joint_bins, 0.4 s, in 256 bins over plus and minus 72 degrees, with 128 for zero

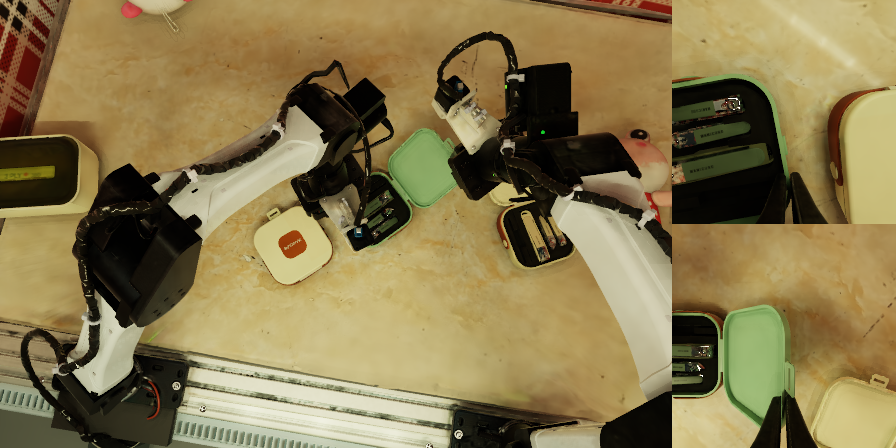R joints 17 105 80 -43 -10 -28, 397 -149 109, 29 29 -91, 72 -69 1, 2. L joints -37 133 105 -68 19 108, 306 18 28, -28 -20 -94, -59 81 0, 3. Camera 153 -4 750, 18 3 -98, 16 -99 0

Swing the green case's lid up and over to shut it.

124 133 135 120 117 126 122 128 128 128 128 128 128 0
